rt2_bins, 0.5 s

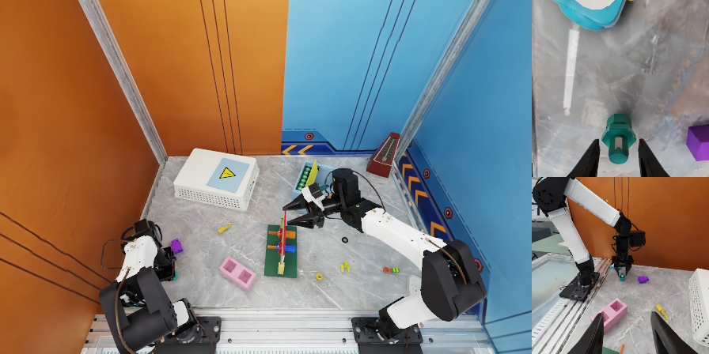R 250 -4 276, -22 97 -10, 97 23 3, 46. L 160 394 44, 0 0 -100, 96 30 0, 38. Camera -127 61 900, 64 0 -77, 0 -100 0

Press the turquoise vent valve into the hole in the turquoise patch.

0 128 128 128 127 127 128 128 128 129 129 129 129 128 255
